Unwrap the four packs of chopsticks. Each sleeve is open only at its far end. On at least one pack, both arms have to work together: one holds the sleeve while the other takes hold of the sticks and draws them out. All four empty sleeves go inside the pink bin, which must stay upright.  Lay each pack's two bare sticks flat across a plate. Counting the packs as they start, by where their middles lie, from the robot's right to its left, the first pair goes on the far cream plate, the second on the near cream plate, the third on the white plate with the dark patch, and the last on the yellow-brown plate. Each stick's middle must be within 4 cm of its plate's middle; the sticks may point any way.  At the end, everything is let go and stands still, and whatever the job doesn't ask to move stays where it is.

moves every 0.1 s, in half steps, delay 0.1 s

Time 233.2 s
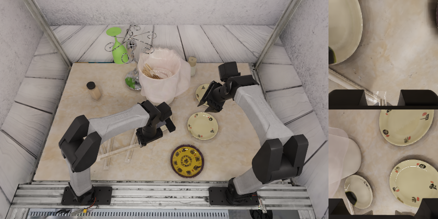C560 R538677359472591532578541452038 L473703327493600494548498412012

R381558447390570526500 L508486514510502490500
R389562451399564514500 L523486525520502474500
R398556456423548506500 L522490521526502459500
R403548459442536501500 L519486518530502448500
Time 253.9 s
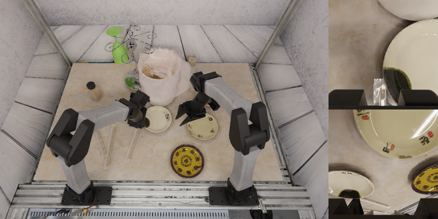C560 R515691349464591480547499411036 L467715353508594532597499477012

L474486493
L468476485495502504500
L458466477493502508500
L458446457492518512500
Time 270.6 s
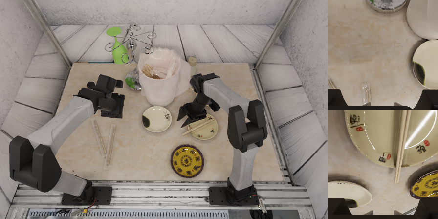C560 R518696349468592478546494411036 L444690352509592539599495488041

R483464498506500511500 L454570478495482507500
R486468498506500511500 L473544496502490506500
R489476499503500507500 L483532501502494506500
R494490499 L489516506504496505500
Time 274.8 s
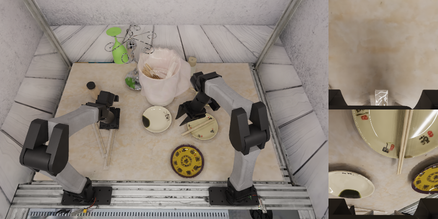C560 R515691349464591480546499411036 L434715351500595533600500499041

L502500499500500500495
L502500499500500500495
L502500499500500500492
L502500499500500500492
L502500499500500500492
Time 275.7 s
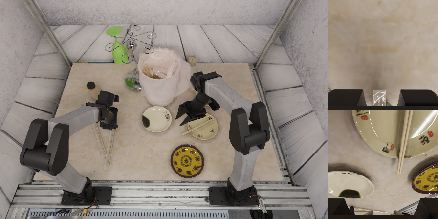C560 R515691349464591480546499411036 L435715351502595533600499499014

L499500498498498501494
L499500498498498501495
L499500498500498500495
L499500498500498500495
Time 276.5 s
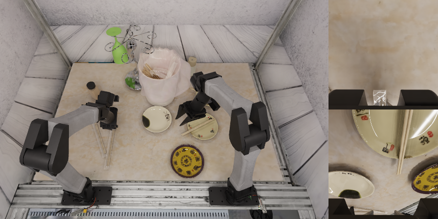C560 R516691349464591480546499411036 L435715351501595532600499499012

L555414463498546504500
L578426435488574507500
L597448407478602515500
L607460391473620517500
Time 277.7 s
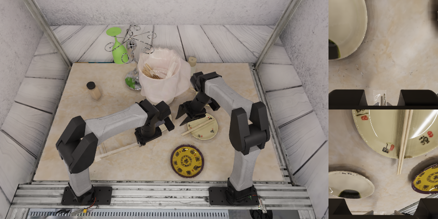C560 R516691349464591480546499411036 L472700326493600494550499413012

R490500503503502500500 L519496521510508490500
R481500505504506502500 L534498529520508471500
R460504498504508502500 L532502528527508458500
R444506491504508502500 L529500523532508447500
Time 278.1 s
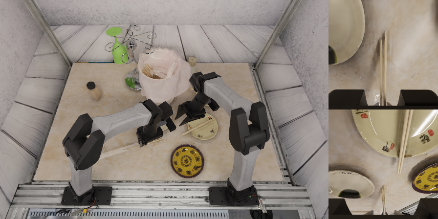C560 R514691349464591480546499411036 L472703327493600494549499413012

R432510475503506500500 L527484517533506443500
R426514462 L529474520532504441500
R436512462501504502500 L529466523530504448500
R447506466501504502500 L525464521525504454500
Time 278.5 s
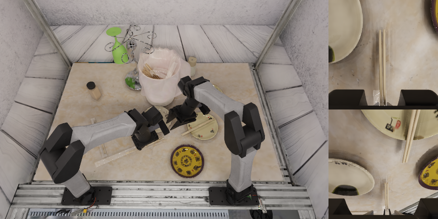C560 R503694344465591479547498412036 L471705325512599505548498412012

R468496482502504503500 L521468519518504468500
R481492489504504505500 L515474516512504477500
R493492495504504505500 L514478514510504484500
R498492497504504505500 L512480511508504488500
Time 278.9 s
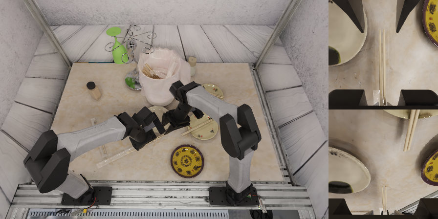C560 R498696340466591478548497412036 L472704325524597510548498412012

R498490497 L510478510508504488500
R498488497505502503500 L509476511508504488500
R498488497 L509476511510504490500
R498488497 L507480509507502492500
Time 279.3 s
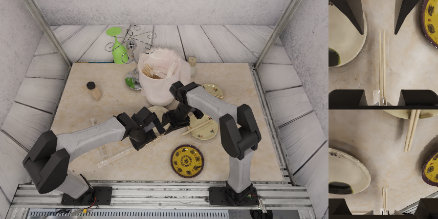C560 R498696340466591478547497412036 L472703326526596512547498412012

R498486497 L505488506503502495500
R499486498 L502496503
R498488501
R498494501
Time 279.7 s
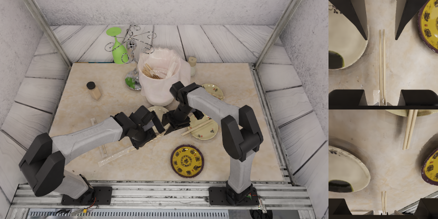C560 R498695340465591480547499412036 L473702327529595513546498411012

hold
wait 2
R491508505501502502500 L501498502500500500508
R481514508502504503500
R471528502502504503500
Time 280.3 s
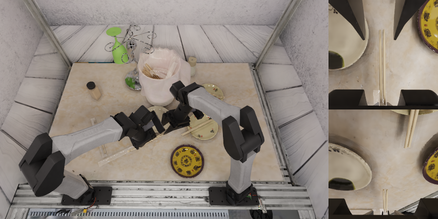C560 R497694340464591482546501411036 L473702327529595513546498411012

R465540495
R466548483
R470554478496500498500
R479548481495500497500
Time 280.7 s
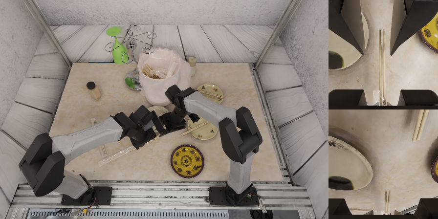C560 R492698338462591483546503411036 L473702327529595513546498411012

R486542486493500495500
R493536495493500495500
R499534498493502495500
R502534499492502493495
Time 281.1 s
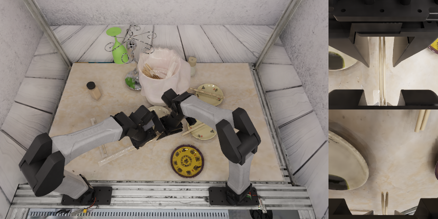C560 R489700336462591483547503412036 L473701327529595513546498411012

R503534498492502493495
R505534496492500493495
R505534496492500493495
R505528496493500495495
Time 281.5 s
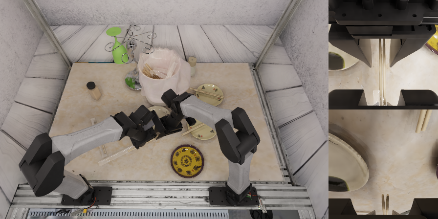C560 R489701336463591482546502411028 L473701327529595514546498411012

R503516498498500497495
R514504502500496500495
R525498503500492500495
R550496514500488500495 L498500497
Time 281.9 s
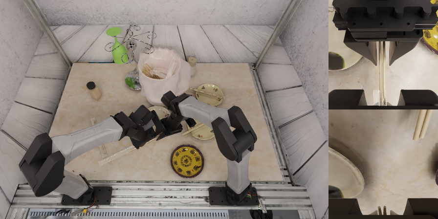C560 R490704335464591480547499412017 L473701327529595514546498411012

R574494523500488500495 L498500497
R599492541499492498495 L491498495
R611488549497494500495 L487498493502500499500
R606488549497496500495 L478498489
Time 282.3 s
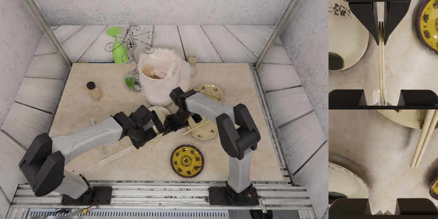C560 R500704341464591481548501412007 L473701327530595513546498411013

R596486549497498500495 L473500483
R562484552500510500495 L471502480
R533484558500522500508 L473506478
R492480570500538500500 L483482491502498499500
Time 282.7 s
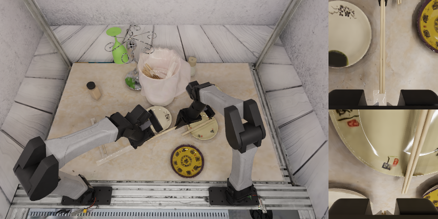C560 R513705349464591481544498410006 L471699327531594516546499411013

R463478591503554500500 L491458502505496493500
R441480596505558503500 L502412524515490483500
R428482593508558504500 L514370550524488473500
R429494572507542505500 L524336568534484463500
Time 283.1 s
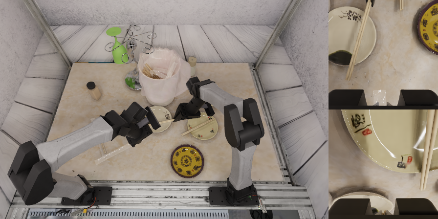C560 R509704359461592489522498403006 L471692329535591520548501413013

R438502557505530503500 L523326571534482460500
R463510543504520502500 L522328569534480460500
R484512531503514500500 L522334567532480459500
R493504523504508502500 L521332568535478454500
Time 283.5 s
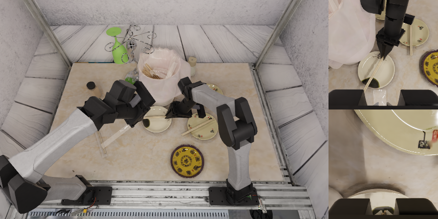C560 R501707364460591494509497400006 L475663343551574543556509418013

R495498517506504501500 L522324575540476448500
R497496512 L520314579547474440500
R499496508 L521300583554472433500
R499496506 L515288580559472430500
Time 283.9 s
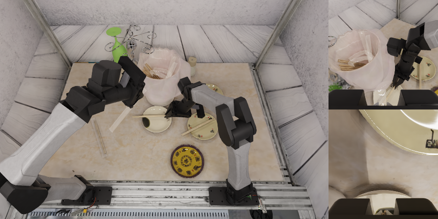C560 R500707365459591496507499400006 L477639355559551562567511427013

R499496506 L510276579563470429500
R499496506 L504272576563472429500
R498496504 L499272572563472429500
R498496504 L506302575557476437500
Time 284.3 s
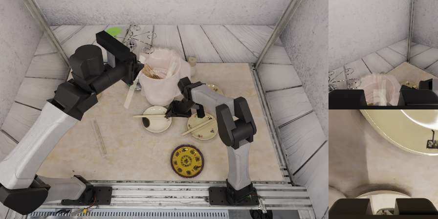C560 R501707366460591496507499400006 L480610366562512578577508437013

R498496504 L516340577549482446500
R498496504 L530400586534488460500
R498496504 L537440588525492470500
R498496504 L542472592515494478500
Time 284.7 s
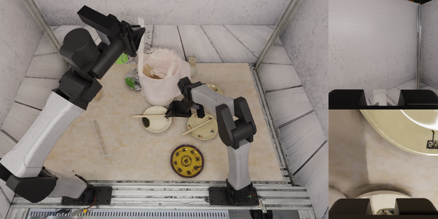C560 R501707366460592497506499400006 L483588376556479580583505444013

R498496504 L545488592509494483500
R498496504 L547516593503494488500
R498498501 L548540592495494491500
R498498501 L543574583491496495500
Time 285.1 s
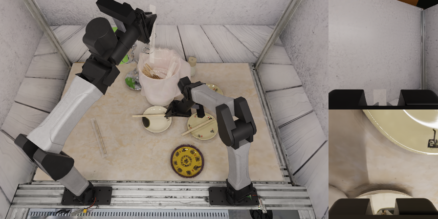C560 R500707366460591497506500400006 L491588390554473580583504445013

L540596576486496498500
L530622560483496501500
L526644551480496503500
L521664545477496506500
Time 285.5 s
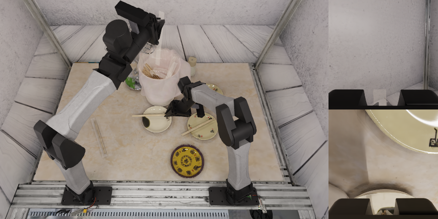C560 R500707366460591497506500400006 L497601400555480581583504445013

L519674543475496507500
L517674537477496506500
L513670533477494506500
L510646525480494503500
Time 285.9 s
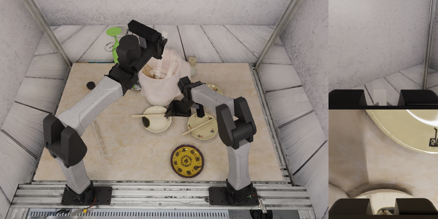C560 R500707366460591497506500400006 L499624403556493583583503444013

L507622522481494502500
L504586517489494499500
L503560513492494496500
L500546510493494495500
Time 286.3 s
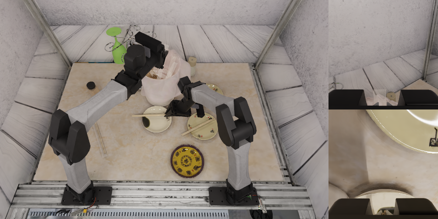C560 R500707366460591497506500400006 L500638405556502583583503444013

L500540510493494495500
L500544510493494498500
L500544510493494498500
L500544510493494498500
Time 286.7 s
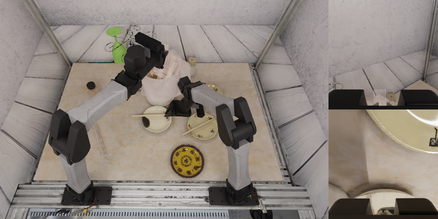C560 R500707366460591497506500400006 L500638405556501583583503444013

L500544510493494498500
L499542508493496498500
L501532504493496498500
L501512502
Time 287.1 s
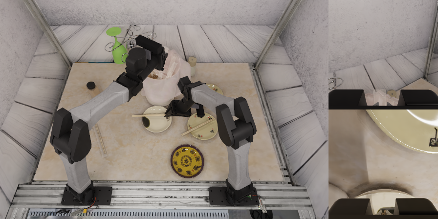C560 R500707366460591497506500400006 L500643406554503584584501446013

L500494500
L502488499
L503490498
L503492498
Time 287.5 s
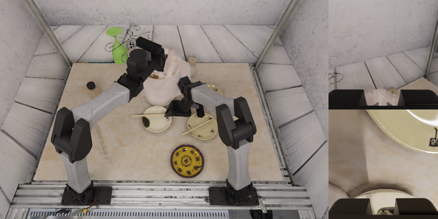C560 R500707366460591497506500400006 L500644407553504585585500447013

L503494498
L502494499
L502494499
L500494500
L500494500
L500494500
R504502502 L502494499504502499500
R508506504501498502500 L503494500
R513514507502500503500 L502506499
R519524508 L502520499
R517532502501500502500 L500534497
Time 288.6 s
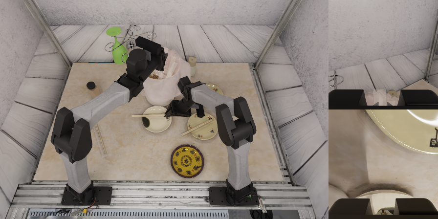C560 R500707366459591498506500400006 L500643407553501585585500447013

R522542495 L500544497495502504500
R522538493496500498500 L500536497
R519530492 L502526499
R516520498 L502524499497500502514
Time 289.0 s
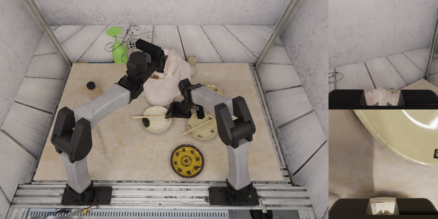C560 R501711366460591497506499400006 L500646407553501585585500447013

R516514498 L502524499497500502514
R516514498 L502526499497502502509
R516514498 L499526498
R517514496 L500524500
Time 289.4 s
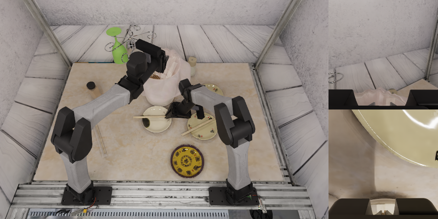C560 R501711366460591497506500400006 L500646406553501585585500447025

R517514496 L502516499
R515512496 L503508500
R507506499500498500518 L501506502
R500500500501498502518 L503506500
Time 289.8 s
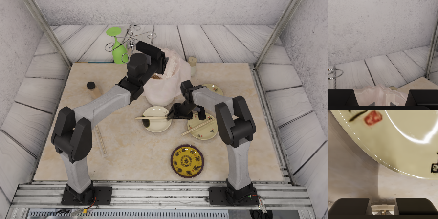C560 R503713366460592496506499400008 L500648406553502585585500447025

R498498501501498502512 L502504499
hold
hold
hold
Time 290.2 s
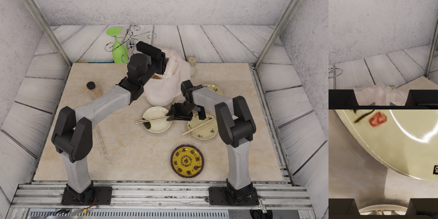C560 R503713366460592497507500400024 L500649406553503585585499447025

L492498486494500505500
L483496473485500510500
R495474509502500503500 L463494440471500518500
R491448517509500505500 L443486407459500525500
R496422511509496505500 L422464373453500530500
R500400503508492504500 L409454350447500532500
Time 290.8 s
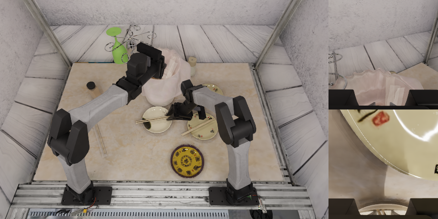C560 R503712367460591498507501400024 L496653400552520583585499447025

R523390461504474502513 L405460346443498535500
R543386422500456500513 L404472348441498535500
R558394397497440500509 L401496369443490531516
R564406385493432501500 L394516390446484525516
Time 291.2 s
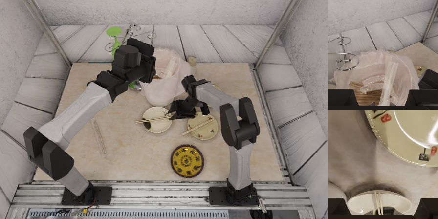C560 R507703363461592493519501402036 L485646382548545575585499447029

R550424409495444504500 L381536428451470516508
R536434430498460504500 L368542462459458510500
R518440458502476506500 L354554478463448504500
R504444476505486506500 L349572480463442504500
